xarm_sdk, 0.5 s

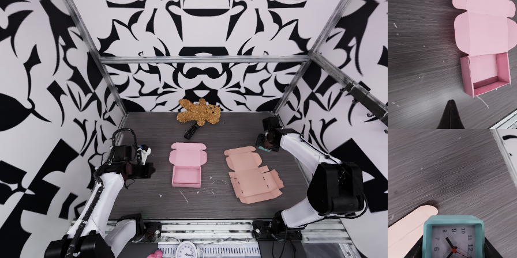R 385 -341 117, 39 -28 -88, -43 -90 10, 62. L 241 255 118, 37 -44 -82, -17 -90 40, 0. Camera -48 65 802, 62 -1 -78, -1 -100 0
right.set_servo_cartesian([385.1, -340.8, 117.2, 173.4, -28.1, -22.4])
right.set_gripper_position(559)
left.set_servo_cartesian([241.3, 255.5, 117.7, 154.0, -24.0, 0.6])
left.set_gripper_position(0)

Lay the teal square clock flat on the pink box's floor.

right.set_servo_cartesian([353.6, -264.9, 127.3, 175.4, -30.1, -20.6])
right.set_gripper_position(521)
left.set_servo_cartesian([241.4, 255.6, 117.5, 154.0, -24.0, 0.6])
